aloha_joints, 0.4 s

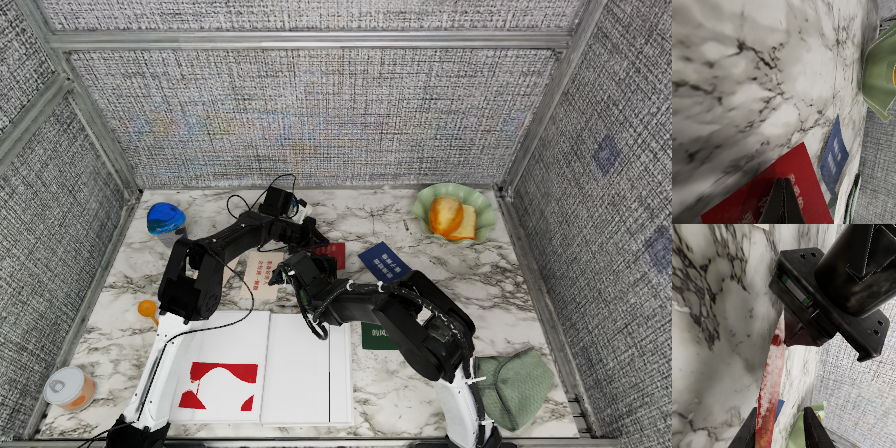R joints 46 119 70 5 40 -60, 426 -24 70, 85 -7 -52, 52 0 85, 31. L joints -21 151 119 -22 42 -39, 529 -20 20, 17 -78 -60, -2 -61 79, 0. Camera -124 -53 888, 64 0 -77, 0 -100 0
[-0.362, 2.635, 2.085, -0.388, 0.727, -0.686, 0.00, 0.798, 2.082, 1.222, 0.088, 0.704, -1.039, 0.33]

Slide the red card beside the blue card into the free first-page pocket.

[-0.364, 2.631, 2.079, -0.438, 0.751, -0.683, 0.00, 0.797, 2.083, 1.226, 0.093, 0.701, -1.034, 0.32]
